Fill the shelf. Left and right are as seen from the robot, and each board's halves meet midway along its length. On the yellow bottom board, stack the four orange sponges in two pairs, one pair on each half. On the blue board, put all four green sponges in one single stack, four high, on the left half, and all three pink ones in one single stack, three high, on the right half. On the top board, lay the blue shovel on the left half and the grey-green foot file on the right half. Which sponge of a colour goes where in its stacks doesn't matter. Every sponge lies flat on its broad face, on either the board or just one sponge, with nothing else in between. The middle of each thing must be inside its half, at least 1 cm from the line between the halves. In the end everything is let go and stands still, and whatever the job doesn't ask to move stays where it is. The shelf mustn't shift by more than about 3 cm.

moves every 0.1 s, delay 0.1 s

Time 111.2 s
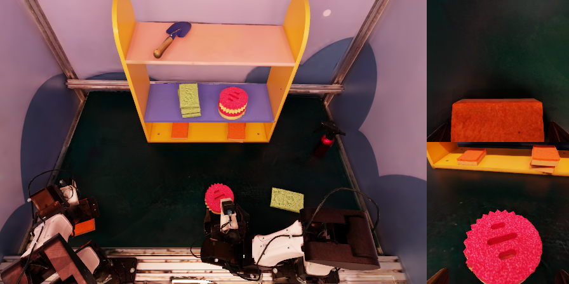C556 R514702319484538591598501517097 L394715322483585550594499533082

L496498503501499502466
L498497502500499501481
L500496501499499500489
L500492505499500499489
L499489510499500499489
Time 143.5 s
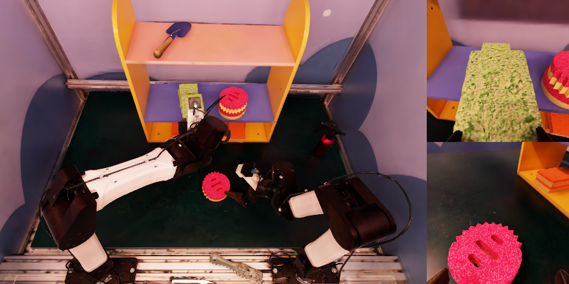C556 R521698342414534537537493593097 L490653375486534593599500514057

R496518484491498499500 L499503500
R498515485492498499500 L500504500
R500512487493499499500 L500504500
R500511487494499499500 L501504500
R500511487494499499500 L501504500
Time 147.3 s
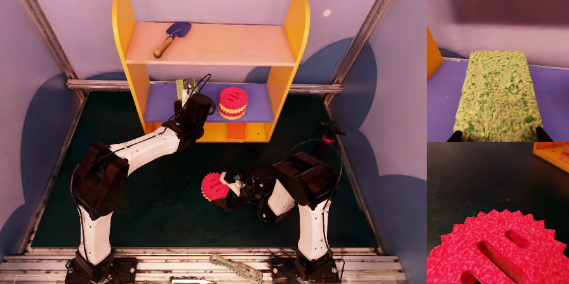C556 R510714342413538532535500594091 L483663403484533593599503516064

R501500502498502498485 L505492497501502499525
R502499503497503497487 L504493487
R505500509494508494487 L503495474498501501500
R507501515493513492487 L502494465497502502500
R509499524493519491490 L495488460495505502500
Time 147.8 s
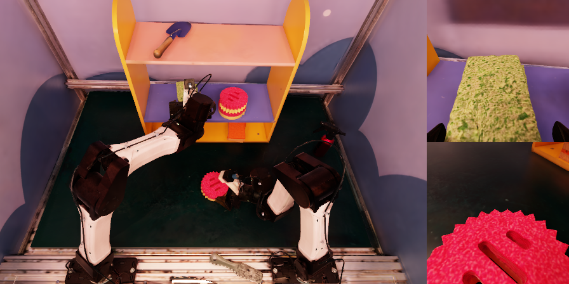C556 R510714343415541533537501593084 L485664402486534593599503514095

R510496530494523490490 L487483462494507502500
R509487535496527491490 L476484466493508502500
R509479539499529491490 L472490468491508503500
R509470539501530493490 L469499468490508504500
R509462538503529495490 L470504467489509504500
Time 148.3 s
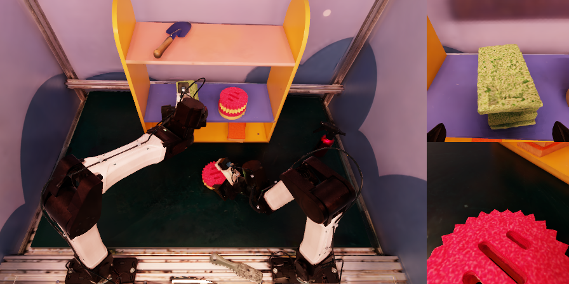C556 R511712354432552552560500580084 L480658391494539592600505505095

R509467528504522498490 L480506473491507504500
R510462525505522499490 L481507472491508503500
R510458523506523500490 L481508470491508503500
R506459520506518501490 L482509473492507503500
R506448521509519503490 L480506471492506503500
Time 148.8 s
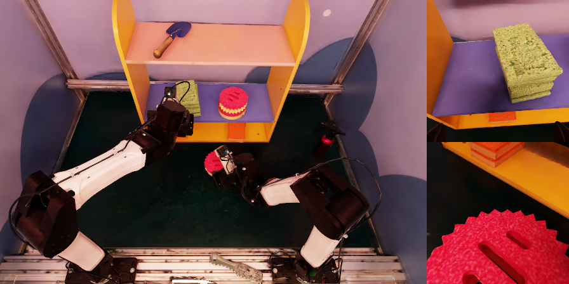C556 R512704362452556568579494561084 L472659382500547588600507497095

R511446520510521503490 L481507470492507502500
R509451516509519503490 L482510471492506503500
R510445514510519504490 L481511469492507502500
R513441513511521504490 L483513468492507502500
R513444511510519504490 L484514469493507502500
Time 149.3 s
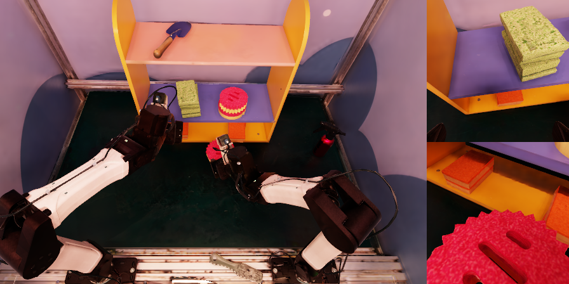C556 R514692366468552579590490543084 L465659375505552585599508490095

R515439510512519506490 L485514469493507502500
R518439508512520506490 L485514468493507501500
R517443506511519506490 L486515469492507501500
R517438505512519507490 L486516467492507501500
R519435504513519508490 L487518466492507501500
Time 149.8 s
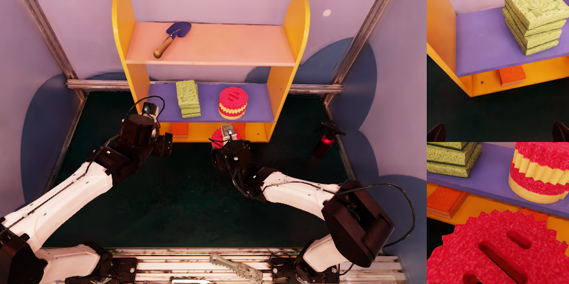C556 R518677368484544588597488523084 L460662365511557581598507482095

R520438503512518508490 L488520467492507501500
R518435504513516509490 L487522464492507501500
R515434506514514511490 L487523462492508500500
R512444505512511510490 L489521467492507500500
R509454508511508509490 L491522467492507500500
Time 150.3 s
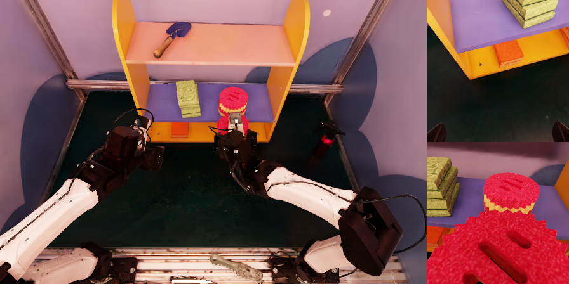C556 R522661370498534594600492505084 L454666355517562577597505475095

R507462510509505508490 L493523468492508500500
R505467512509503508490 L493525468492507500500
R504470510508503507490 L493522470493506500500
R504475508507502506490 L495520474494505500500
R503477507506502506490 L496519477494505500500
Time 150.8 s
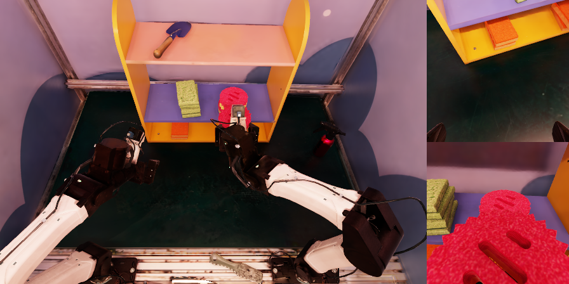C556 R522655372500530595600495502084 L452671346523565572595502468095

R504478506506502506490 L496519479494504500500
R504478506506502506490 L496517481495503500500
R504478506506502506490 L496516482495503500500
R503479505506502505490 L495515484497502500500
R501483503505501504490 L493514485
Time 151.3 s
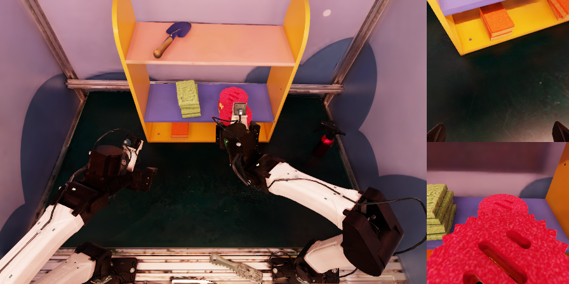C556 R523653373500528596600497501084 L450673342525567570594501466095

R501489500503500503490 L493514486498500500500
R502494499 L495511489
R502496499 L498511491
R501496498 L498511492
R501497498 L498511492
